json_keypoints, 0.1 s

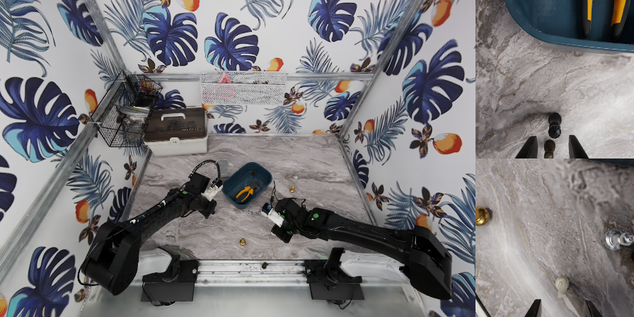R 148 -101 76, 26 35 -90, 81 -58 0, 33. L 245 170 80, 34 -27 -90, -62 -78 0, 28. Camera -140 47 875, 63 1 -78, 0 -100 -1
{"right": {"points": [117.1, -143.3, 184.0, 126.2, -85.3, 76.0, 169.6, -116.5, 76.1]}, "left": {"points": [203.9, 203.0, 188.1, 229.8, 151.7, 80.1, 259.4, 188.9, 80.0]}}

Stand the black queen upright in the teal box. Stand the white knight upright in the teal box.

{"right": {"points": [116.9, -142.9, 164.3, 126.8, -85.0, 56.4, 169.5, -116.0, 56.5]}, "left": {"points": [203.9, 202.7, 172.4, 230.0, 151.3, 64.5, 259.8, 188.6, 64.5]}}
